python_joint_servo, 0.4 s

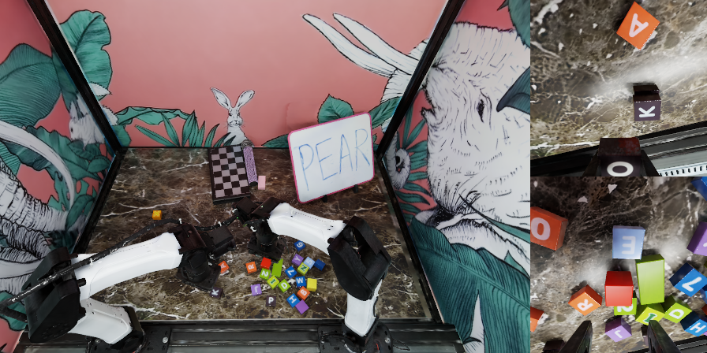R joints 48 105 76 -63 0 69, 220 -61 76, -2 -1 -100, -36 -93 2, 45. L joints -54 83 56 -65 -1 -37, 131 122 94, -3 4 -100, -32 -95 -3, 28. Camera -136 -36 910, 63 -2 -78, -1 -100 2
right.servo_j([0.838, 1.839, 1.332, -1.092, 0.008, 1.202])
right.gripper.move(0.045)
left.servo_j([-0.943, 1.451, 0.976, -1.129, -0.011, -0.642])
left.gripper.move(0.028)

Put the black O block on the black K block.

right.servo_j([0.835, 1.826, 1.322, -1.092, 0.003, 1.220])
left.servo_j([-1.013, 1.523, 0.998, -1.041, -0.013, -0.815])
left.gripper.move(0.017)
